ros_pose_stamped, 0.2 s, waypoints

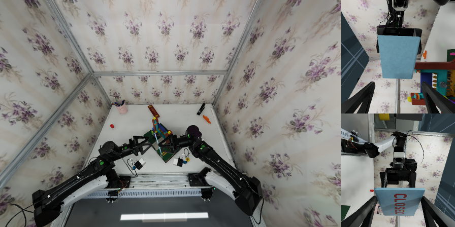R 113 -28 320, -21 98 -3, -8 1 100, 75. L 142 46 321, 33 -94 5, 6 -3 -100, 83. Camera -128 -71 883, 65 -1 -76, -2 -100 0
right_pose: {position: {x: 0.1127, y: -0.0278, z: 0.3202}, orientation: {x: 0.103, y: -0.711, z: -0.694, w: 0.047}}
right_gripper: {position: 0.0751}
left_pose: {position: {x: 0.1421, y: 0.0457, z: 0.3207}, orientation: {x: -0.102, y: 0.682, z: -0.711, w: 0.137}}
left_gripper: {position: 0.0831}

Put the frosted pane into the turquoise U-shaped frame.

right_pose: {position: {x: 0.1127, y: -0.0278, z: 0.3203}, orientation: {x: 0.102, y: -0.711, z: -0.694, w: 0.048}}
right_gripper: {position: 0.0339}
left_pose: {position: {x: 0.1429, y: 0.0417, z: 0.3224}, orientation: {x: -0.099, y: 0.682, z: -0.710, w: 0.147}}
left_gripper: {position: 0.0838}
